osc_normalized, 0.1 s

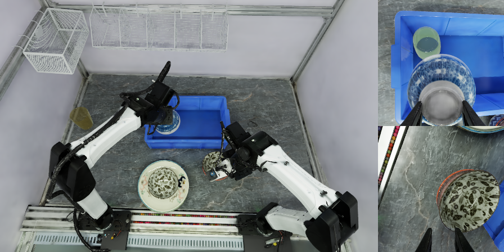R 168 -160 143, 2 18 -98, 88 46 10, 28. L 363 94 193, 48 -10 -87, -1 -99 11, 46. Camera -104 -15 930, 50 1 -86, 3 -100 1

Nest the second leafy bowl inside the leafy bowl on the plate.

[0.000, 0.000, 0.000, 0.000, 0.000, 0.000, 0.39, -0.006, -0.003, -0.024, 0.002, 0.020, 0.006, 0.99]
